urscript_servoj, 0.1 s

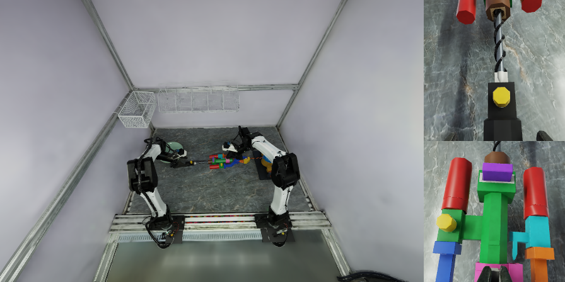R joints 18 112 92 -60 -44 -69, 350 -66 137, -8 70 -70, 100 4 -8, 8. L joints 9 108 76 -63 53 101, 339 221 110, 5 -81 -59, -100 -3 -4, 55. Camera -108 38 889, 62 0 -78, -2 -100 -1
servoj([0.3115, 1.9548, 1.6009, -1.0483, -0.7685, -1.2084]) # right
rq_move(233) # right
servoj([0.1536, 1.8913, 1.3273, -1.1039, 0.9221, 1.7579]) # left
rq_move(105) # left

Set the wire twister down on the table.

servoj([0.3137, 1.9292, 1.5743, -1.0015, -0.7619, -1.2049]) # right
rq_move(255) # right
servoj([0.1571, 1.8728, 1.4184, -1.2543, 0.9312, 1.7618]) # left
rq_move(103) # left
